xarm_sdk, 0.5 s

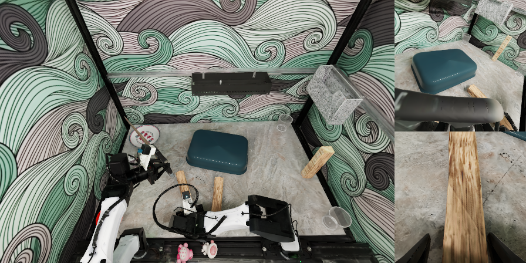R 154 104 29, 67 23 -71, 31 -95 -1, 72. L 264 191 248, 56 -79 -25, -74 -61 28, 27. Camera -141 35 897, 67 3 -74, 1 -100 -3
right.set_servo_cartesian([153.9, 103.7, 28.7, -179.2, -44.7, 17.6])
right.set_gripper_position(658)
left.set_servo_cartesian([263.9, 190.5, 248.4, 131.9, -67.7, -4.5])
left.set_gripper_position(247)

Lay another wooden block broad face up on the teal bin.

right.set_servo_cartesian([160.3, 101.7, 23.9, -179.8, -45.0, 17.4])
right.set_gripper_position(659)
left.set_servo_cartesian([264.0, 190.4, 248.7, 131.8, -67.8, -4.4])
left.set_gripper_position(0)
